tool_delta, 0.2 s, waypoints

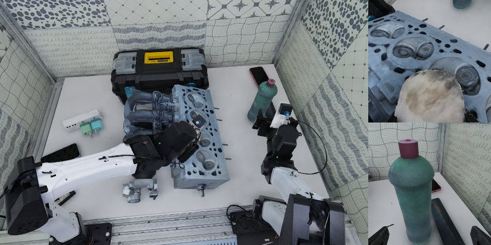R 318 664 448, 20 17 97, 98 0 -20, 87. L 3 652 346, 35 68 64, 70 27 -66, 56. Camera 826, -1 85 53, 100 1 0

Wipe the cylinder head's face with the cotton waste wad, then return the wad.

R500500500500500500501 L499473536499495504494
